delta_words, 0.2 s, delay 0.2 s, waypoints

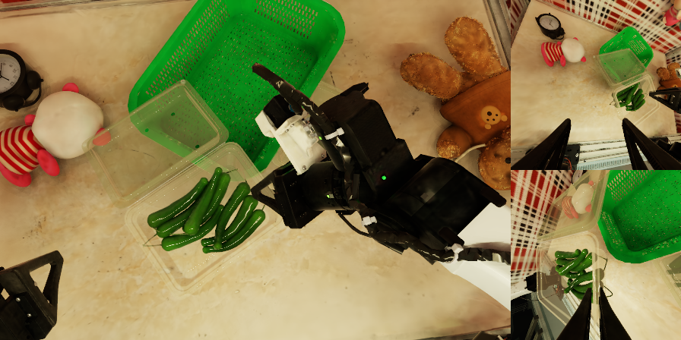R 8 554 130, -70 71 11, 65 56 52, 12. L -243 450 19, 11 76 65, 93 -31 20, 72. Camera 749, 0 96 28, 100 0 0

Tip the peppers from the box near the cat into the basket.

R right 2 up 11 away 37 tipnear 1 ccw 3 tipright 1 close 4 L right 0 tipaway 0
